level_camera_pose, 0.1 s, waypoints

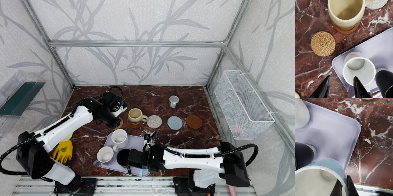R 13 755 234, -6 91 41, 99 -1 16, 9. L -178 701 405, 16 95 25, 76 5 -65, 39. Camera 877, 0 77 64, 100 0 0
R503689309494591541599499516009 L455675351516595525576505435039

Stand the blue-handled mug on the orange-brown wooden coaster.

R514689316495591541599499516000 L455675351516596525576505435040
